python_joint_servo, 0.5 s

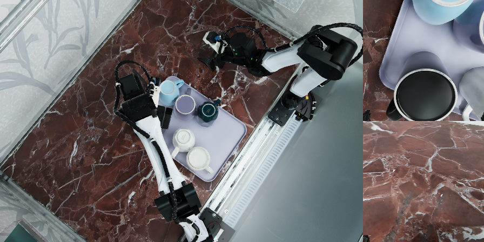R joints 5 89 22 40 -1 -6, 379 -277 66, 88 7 -47, 13 -99 9, 94. L joints -30 122 120 -80 6 35, 370 69 156, 6 -15 -99, -92 -40 1, 94. Camera 167 168 1040, 12 -16 -98, -81 -58 -1
right.servo_j([0.082, 1.561, 0.377, 0.700, -0.011, -0.106])
right.gripper.move(0.094)
left.servo_j([-0.518, 2.121, 2.090, -1.399, 0.103, 0.615])
left.gripper.move(0.094)

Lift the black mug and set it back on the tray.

left.servo_j([-0.505, 2.056, 1.756, -1.090, 0.105, 0.635])
